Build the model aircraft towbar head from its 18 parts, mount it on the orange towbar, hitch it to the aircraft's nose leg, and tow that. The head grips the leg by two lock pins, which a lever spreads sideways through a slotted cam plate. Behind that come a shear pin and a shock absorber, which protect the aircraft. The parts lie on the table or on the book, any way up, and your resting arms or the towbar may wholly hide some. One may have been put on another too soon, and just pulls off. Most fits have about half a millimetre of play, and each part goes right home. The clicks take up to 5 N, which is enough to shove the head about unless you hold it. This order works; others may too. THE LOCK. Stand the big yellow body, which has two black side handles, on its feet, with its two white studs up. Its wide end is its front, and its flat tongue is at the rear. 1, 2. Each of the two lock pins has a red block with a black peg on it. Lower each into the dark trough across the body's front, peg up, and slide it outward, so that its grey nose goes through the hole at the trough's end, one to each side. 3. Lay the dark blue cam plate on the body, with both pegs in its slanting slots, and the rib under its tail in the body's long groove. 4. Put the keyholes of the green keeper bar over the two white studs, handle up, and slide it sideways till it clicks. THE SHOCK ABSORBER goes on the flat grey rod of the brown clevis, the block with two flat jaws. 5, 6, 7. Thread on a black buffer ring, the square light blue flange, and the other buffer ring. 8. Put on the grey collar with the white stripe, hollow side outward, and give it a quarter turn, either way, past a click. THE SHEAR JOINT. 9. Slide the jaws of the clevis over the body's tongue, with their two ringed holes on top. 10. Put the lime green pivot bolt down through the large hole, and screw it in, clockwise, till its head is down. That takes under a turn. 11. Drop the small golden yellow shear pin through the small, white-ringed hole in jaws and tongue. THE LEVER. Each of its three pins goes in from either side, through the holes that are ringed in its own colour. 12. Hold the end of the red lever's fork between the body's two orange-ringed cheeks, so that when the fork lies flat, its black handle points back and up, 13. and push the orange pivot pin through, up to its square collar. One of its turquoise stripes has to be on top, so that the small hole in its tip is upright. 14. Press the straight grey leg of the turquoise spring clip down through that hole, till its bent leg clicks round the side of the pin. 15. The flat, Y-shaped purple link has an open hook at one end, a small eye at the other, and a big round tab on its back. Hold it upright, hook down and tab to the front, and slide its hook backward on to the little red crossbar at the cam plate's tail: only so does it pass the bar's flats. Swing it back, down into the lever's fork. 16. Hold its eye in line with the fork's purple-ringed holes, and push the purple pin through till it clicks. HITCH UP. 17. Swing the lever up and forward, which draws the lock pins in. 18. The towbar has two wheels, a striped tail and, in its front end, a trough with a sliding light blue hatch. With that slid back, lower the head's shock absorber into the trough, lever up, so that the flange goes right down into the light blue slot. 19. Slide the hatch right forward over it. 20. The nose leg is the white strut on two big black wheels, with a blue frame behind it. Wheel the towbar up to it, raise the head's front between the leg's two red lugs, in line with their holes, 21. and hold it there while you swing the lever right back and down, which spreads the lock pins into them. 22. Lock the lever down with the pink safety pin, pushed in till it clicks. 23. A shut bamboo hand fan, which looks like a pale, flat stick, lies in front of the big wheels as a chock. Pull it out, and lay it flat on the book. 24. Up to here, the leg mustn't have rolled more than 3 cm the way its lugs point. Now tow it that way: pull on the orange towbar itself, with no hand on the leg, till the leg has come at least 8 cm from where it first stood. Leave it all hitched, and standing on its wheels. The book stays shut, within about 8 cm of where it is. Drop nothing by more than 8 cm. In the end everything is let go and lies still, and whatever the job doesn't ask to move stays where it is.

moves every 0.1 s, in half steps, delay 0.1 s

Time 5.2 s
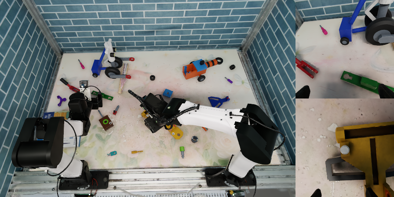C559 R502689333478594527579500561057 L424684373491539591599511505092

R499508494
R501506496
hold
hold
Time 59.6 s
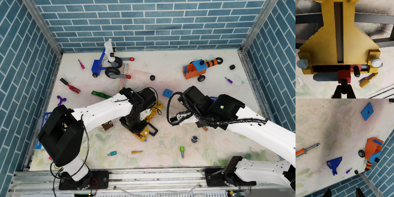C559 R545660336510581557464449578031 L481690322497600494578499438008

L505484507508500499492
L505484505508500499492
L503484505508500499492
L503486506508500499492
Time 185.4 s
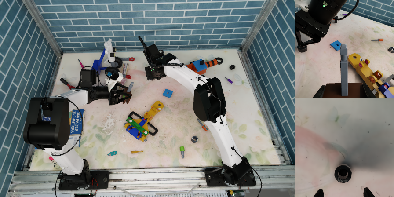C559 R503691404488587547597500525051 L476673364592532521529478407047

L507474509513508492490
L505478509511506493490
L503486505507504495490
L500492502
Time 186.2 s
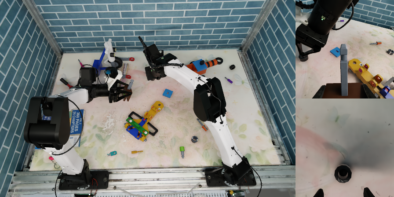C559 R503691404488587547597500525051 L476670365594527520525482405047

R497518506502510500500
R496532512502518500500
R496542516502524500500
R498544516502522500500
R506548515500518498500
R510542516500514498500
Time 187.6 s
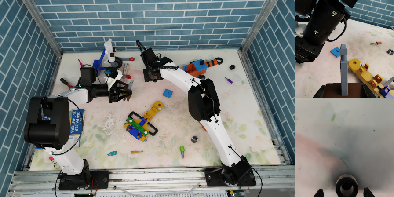C559 R501699407491587548599501517051 L476670365594527520525482405047

R509522511502508498500
R509522511502508498500
R510522512502508498500
R509520509502506498500
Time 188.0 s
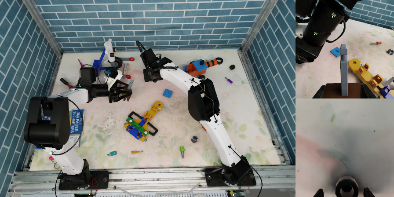C559 R501700408492587549599501515051 L476670365594527520525482405047

R507512505
R506506503
R506506499
R506508497
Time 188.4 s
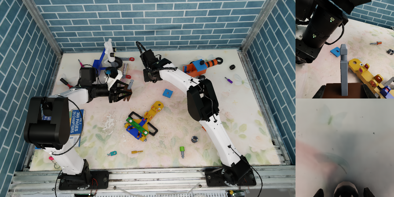C559 R501701409493586550599501514051 L476670365594528520525482405047

R507508495
R505502497
hold
R502496500
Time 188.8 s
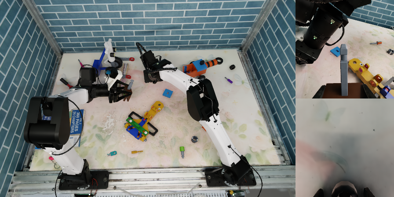C559 R502702408493587549599500514051 L476670365594528520525482405047

R502496500
R500496500
R500496500
R498496500
R498496500
R500496500
R500496500
R498496500
R498496500
R498496500
R498496500
R500496500500500500464
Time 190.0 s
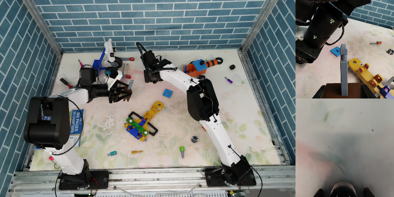C559 R502702408494587549599500513043 L476670365594528520525482405047

R498496500500498500464
R498496500500498500480
R498496502500500500487
R498496502500500500487
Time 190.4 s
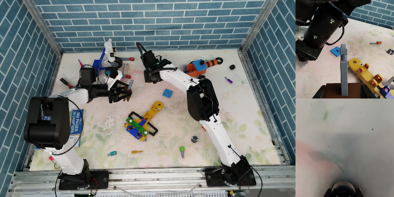C559 R502701408494587549599500513030 L476670365594528520525482405047

R498498502500500500487
R500506498
R501510496
R500508498
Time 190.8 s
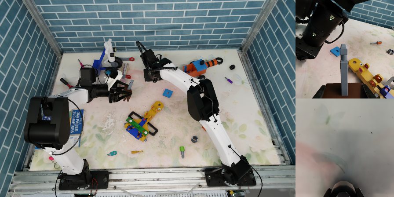C559 R502701408493587549599500513030 L476670365594528520525482405047

R500508498
R500508498
R500508500
R500508500
R500506500
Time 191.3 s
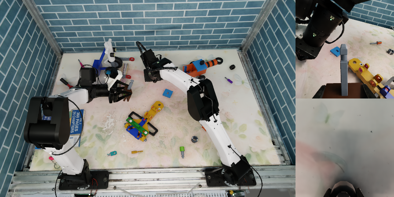C559 R502701408494587549599500513030 L476670365594528520525482405047

hold
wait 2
R498496502
hold
hold
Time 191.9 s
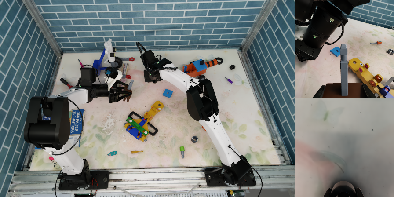C559 R502702408494587549599500513030 L476670365594528520525482405047

hold
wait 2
R515484492500498502490
R532468486500496502490
R532442470495484507490
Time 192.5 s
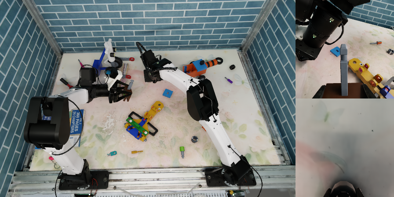C559 R503702407494587548599499514030 L476670365594528520525482405047

R528412461492474513490
R500388458493464523490
R474374452492454529490
R458378442492448531490
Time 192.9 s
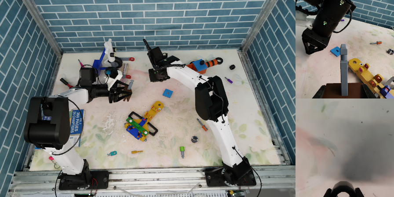C559 R506692403483589543597506525030 L476670365594528520525482405047

R451390433488446529490
R453392429490446531490
R455384429492446531490
R460370424495446536490
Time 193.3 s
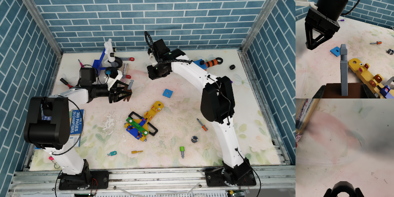C559 R499680394461588529585522548030 L476670365594528520525482405047

R462360424497446538490
R467354419499448538490
R468356415501448538490
R463360406500448540490
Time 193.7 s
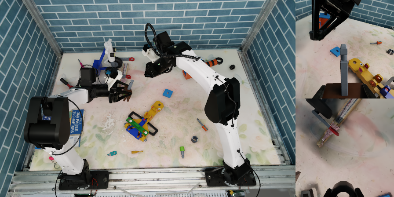C559 R494666386445582518570533563030 L476670365594528520525482405047

R456362399500446542490
R443392415501456535490
R439422433502468527490
R439450447501476520490
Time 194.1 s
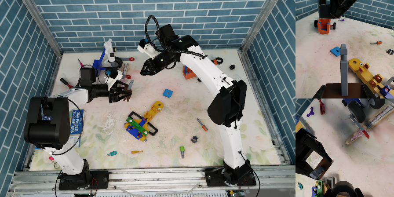C559 R488653378432573508553541574030 L476670365594528520525482405047

R444468454498482516490
R462474470498488512490
R473490480497492510490
R480506485497494508490
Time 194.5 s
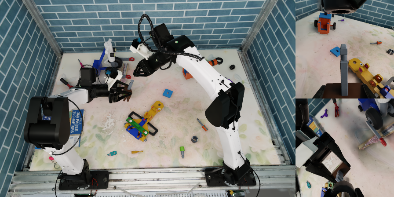C559 R482649374429570505547542578030 L476670365594528520525482405047

R480514483495494507490
R478518481495494507490
R476508481497494508490
R476502483499494510490
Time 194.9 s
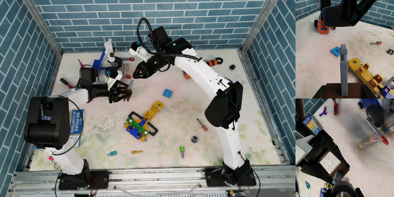C559 R482654374430571504547543577030 L476670365594528520525482405047

R478496483499496510490
R482494483499496510490
R486484484501496510490
R488478484501496510490
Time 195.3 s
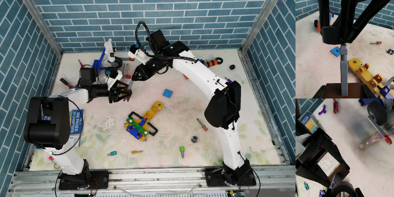C559 R480657374429571504547543577030 L476671365594528520525482405047

R488474484501494508490
R490474482501494508490
R491472481501494508490
R490474482501496508490
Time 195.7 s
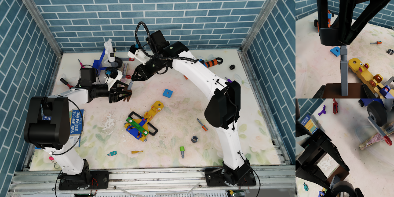C559 R479657373429570503546544577030 L476671365594528520525482405047

R492476485501496506490
R495480489501498506490
R500486498
R504494503
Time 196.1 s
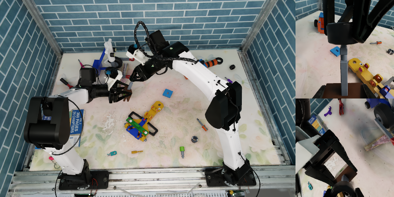C559 R478654371426568502543545578030 L476671365594528520525481405047

R503500505
R503506505
R503506505
R504504503
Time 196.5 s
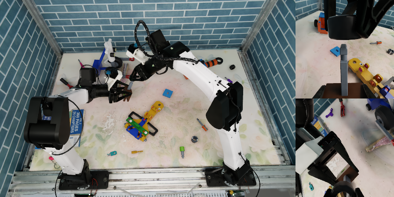C559 R478654371426567502543545578030 L476671365594528520525481405047

R502502502
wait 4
R502504502
R504506503502502498490
R504510503
R504510503503504496490
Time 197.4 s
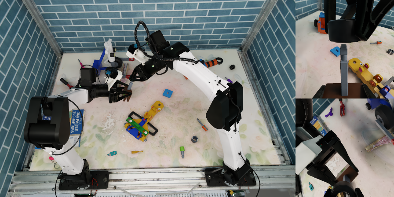C559 R478656370427568501543545578030 L476671365594528520525481405047

R503500506505504497490
R501494506506504499490
R503492506
R503492505
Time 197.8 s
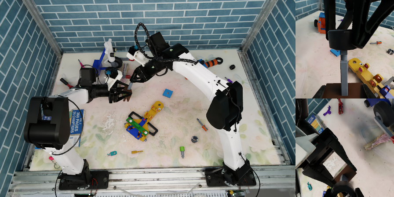C559 R479656371427568502544545578030 L476671365594528520525481405047

R503492505
R501494504
hold
hold
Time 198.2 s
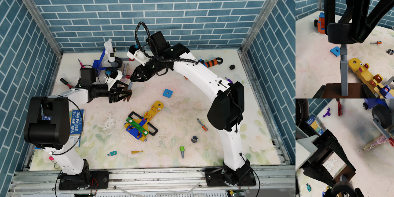C559 R479655371427568504545543578030 L476671365594528520525482405047

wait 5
R498502500
R496502497498500502490
R496504497
R496504497
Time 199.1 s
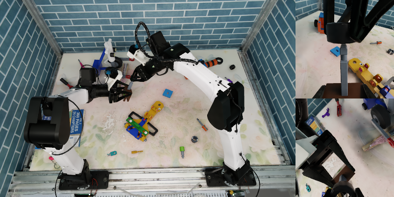C559 R479655372427568505546543578030 L476671365594528520525482405047

R498506498
R497506495
R497508495
R497508495
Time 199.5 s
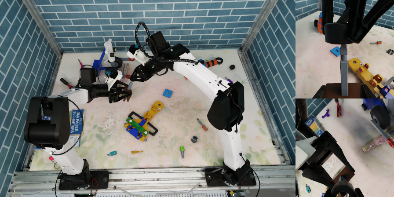C559 R479656372427568505546544577030 L476671365594528520525482405047

R497506495
R497506495
R493510489498498498490
R492516485496498497490
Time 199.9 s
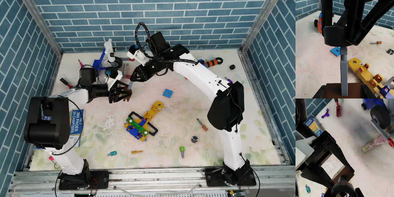C559 R479656372427568505546544577030 L476671365594528520525482405047

R496514485496498497490
R500516488495500495490
R501510490
R500506488494498497490
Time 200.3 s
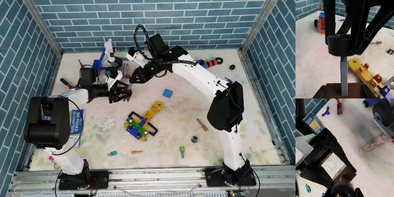C559 R478657371427569504546544577030 L476671365594528520525482405047

R498504488496498497490
R495502489498496500490
R497500495500498500490
R500498500
R501496504502500500490
R502496502
R502496502
R502496502
R502496502
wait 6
R494508497
R489518494500498500490
R487528492
R485536490
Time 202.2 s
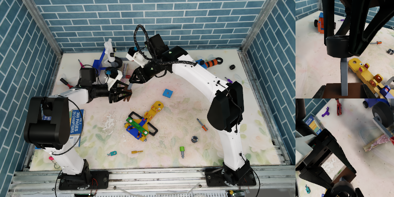C559 R477658371427568504545544577029 L476671365594528520525482405047

R487530490
R489526492
R489522494
R489524492498502498490
